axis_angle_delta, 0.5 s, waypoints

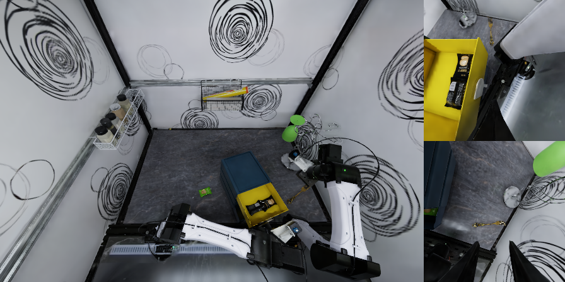R 200 -359 268, 46 -12 -88, 52 -77 38, 50. L -26 -169 205, 44 -47 -76, -86 -47 -20, 0. Camera -129 73 893, 65 -1 -76, -1 -100 0

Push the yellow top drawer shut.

right position: 0.0 0.0 0.0; rotation: -0.39 -0.88 -0.28 0.1; gripper: 5.0
left position: 0.1 -0.1 0.0; rotation: -0.56 0.25 -0.79 1.1
